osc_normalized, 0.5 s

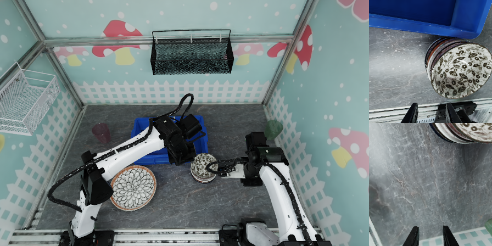R 195 -307 159, 20 0 -98, 98 0 20, 29. L 251 -83 179, 5 -27 -96, 17 -95 28, 29. Camera -127 -69 884, 64 0 -77, -1 -100 0

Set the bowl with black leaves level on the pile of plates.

[-0.004, -0.001, 0.000, -0.001, 0.007, 0.000, 0.39, 0.020, -0.062, -0.197, -0.155, -0.034, -0.003, 0.40]
